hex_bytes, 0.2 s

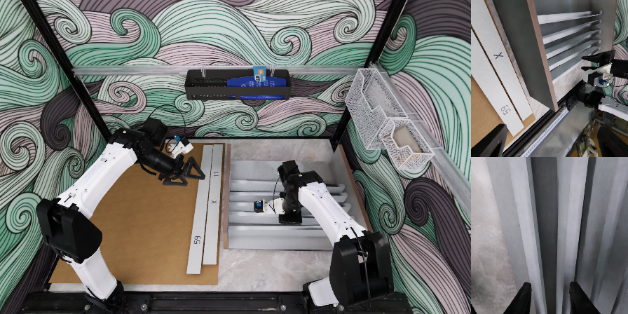R 162 774 380, -6 99 9, 5 -9 99, 39. L -144 639 446, 70 71 -4, 68 -69 -24, 93. Camera 895, -1 76 65, 100 1 0

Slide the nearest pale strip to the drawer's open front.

8017FD82D8137F17F39807FC82980D7DD7CE7F7000
